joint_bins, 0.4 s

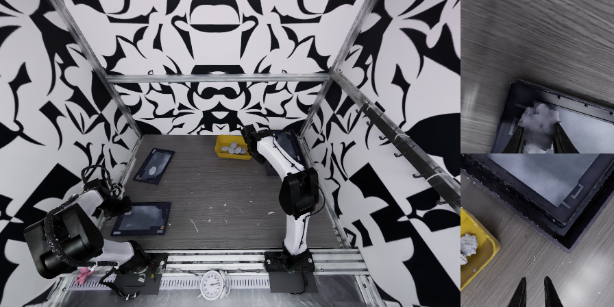R joints 20 115 106 -67 28 69, 437 -229 152, 33 -37 -87, -78 -62 -4, 20. L joints 36 85 44 -39 4 16, 215 449 20, 14 3 -99, 35 -94 2, 30. Camera -49 -55 801, 62 -1 -78, -1 -100 1

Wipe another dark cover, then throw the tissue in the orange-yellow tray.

128 128 128 128 128 128 55 108 102 104 127 124 109 0
